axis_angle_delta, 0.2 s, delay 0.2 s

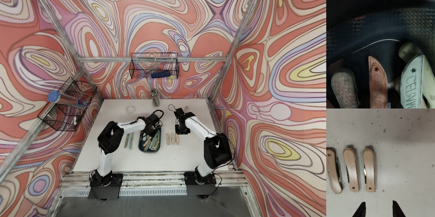R 286 -203 109, 13 0 -99, 0 -100 0, 31. L 327 21 17, 17 -11 -98, -51 -86 1, 24. Camera -120 -68 896, 64 0 -77, -1 -100 -1

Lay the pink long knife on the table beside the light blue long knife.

right position: 0.0 0.0 0.0; rotation: 0.16 0.09 0.98 0.1; gripper: 3.1
left position: -0.1 0.4 -0.6; rotation: 0.98 -0.09 0.20 0.6; gripper: 0.0
